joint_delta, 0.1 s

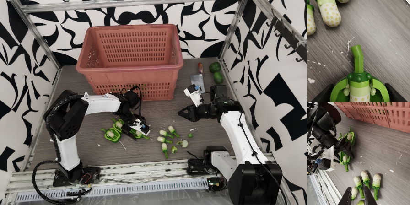R joints -3 51 39 -50 -49 -15, 203 -189 180, 35 73 -58, 53 -67 -52, 19. L joints -41 111 65 -40 28 88, 192 19 20, -30 -37 -88, -76 65 -2, 73. Camera -186 -45 841, 57 -3 -82, -7 -100 -2

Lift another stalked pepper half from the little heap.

R500500500500500500499 L499499495503502495493
